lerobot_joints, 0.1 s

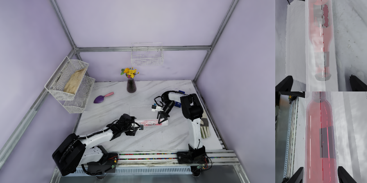R joints 16 129 87 -84 -45 -75, 252 -105 45, -59 57 -58, 71 2 -70, 54. L joints -42 69 25 -3 4 56, 218 84 64, 46 -53 -71, -84 1 -55, 89. Camera -146 61 888, 65 0 -76, -2 -100 -1
{"right_j1.pos": 16.2, "right_j2.pos": 128.8, "right_j3.pos": 87.1, "right_j4.pos": -83.5, "right_j5.pos": -45.4, "right_j6.pos": -75.4, "right_grip.pos": 57, "left_j1.pos": -42.4, "left_j2.pos": 68.8, "left_j3.pos": 24.9, "left_j4.pos": -2.7, "left_j5.pos": 4.0, "left_j6.pos": 55.8, "left_grip.pos": 95}

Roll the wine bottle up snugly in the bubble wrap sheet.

{"right_j1.pos": 16.3, "right_j2.pos": 129.1, "right_j3.pos": 86.9, "right_j4.pos": -84.2, "right_j5.pos": -43.2, "right_j6.pos": -74.7, "right_grip.pos": 44, "left_j1.pos": -39.5, "left_j2.pos": 72.6, "left_j3.pos": 24.5, "left_j4.pos": 2.3, "left_j5.pos": 7.0, "left_j6.pos": 58.3, "left_grip.pos": 88}
